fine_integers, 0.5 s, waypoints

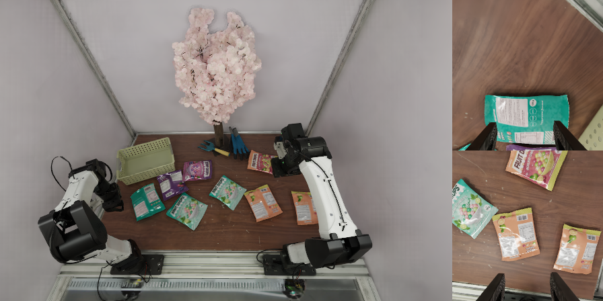R 274 -268 269, 32 4 -94, 14 -99 0, 47. L 217 421 102, -1 0 -100, 85 53 -1, 56. Camera -125 -71 871, 65 2 -76, 1 -100 -2
27389,-26826,26864,-30693,-2145,-5172,4690,21697,42079,10223,-15140,-27484,114,5565

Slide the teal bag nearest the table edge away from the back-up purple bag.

27385,-26829,26860,-30696,-2145,-5157,4624,22415,39309,12106,-16847,-26324,342,2962
